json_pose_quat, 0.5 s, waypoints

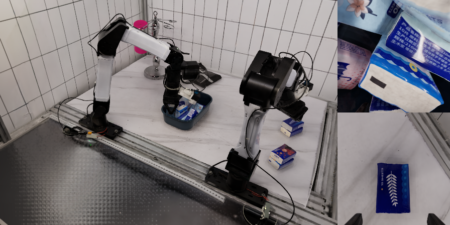R 370 -388 105, 48 -28 -83, -50 -87 1, 67. L 209 69 64, -1 3 -100, -92 -39 0, 51. Camera -589 -391 718, 69 41 -59, 52 -86 1
{"right": {"position": [0.370, -0.388, 0.105], "rotation": [0.080, 0.924, -0.244, 0.282], "gripper": 0.067}, "left": {"position": [0.209, 0.069, 0.064], "rotation": [0.007, -0.833, 0.553, 0.014], "gripper": 0.051}}

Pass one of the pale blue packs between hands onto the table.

{"right": {"gripper": 0.068}, "left": {"position": [0.209, 0.070, 0.067], "rotation": [0.006, -0.833, 0.553, 0.012], "gripper": 0.010}}
